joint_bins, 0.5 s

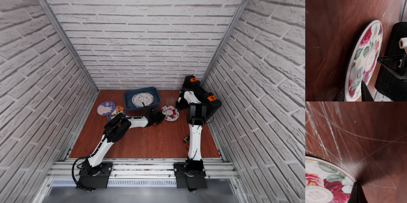R joints -4 144 124 -71 -6 6, 478 -312 14, -4 11 -99, -17 -98 -10, 0. L joints -49 138 91 9 0 -89, 400 -165 20, 50 -60 -62, 40 -47 78, 25. Camera -51 -56 804, 63 -1 -78, 1 -100 1

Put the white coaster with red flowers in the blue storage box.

128 128 141 115 128 128 0 128 125 134 130 129 129 69
